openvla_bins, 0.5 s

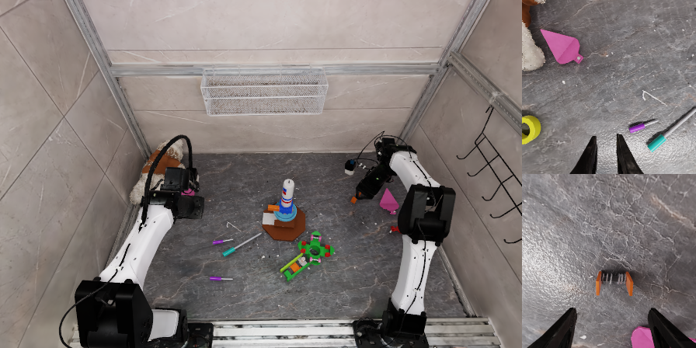R 397 66 1014, -16 52 84, 63 -59 50, 68. L -219 110 846, 3 18 98, 100 9 -5, 18. Camera 897, 0 -64 -77

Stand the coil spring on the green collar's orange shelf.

128 128 128 128 128 127 187 128 128 128 128 128 128 50
